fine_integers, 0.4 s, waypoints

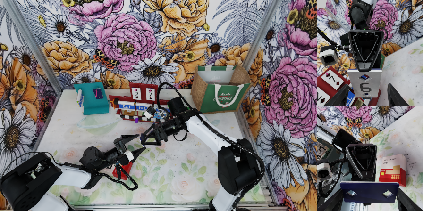R 256 -9 216, -26 91 -31, 76 0 -65, 77. L 242 12 209, 41 -89 18, -59 -41 -70, 59. Camera -135 -58 885, 65 -1 -76, -1 -100 1
25604,-910,21643,-16214,-9933,-3722,7737,24186,1199,20945,10624,-15273,21869,5890

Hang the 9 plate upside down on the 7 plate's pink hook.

25611,-912,21631,-16229,-9937,-3727,6672,24713,958,20932,10711,-15200,21967,5960
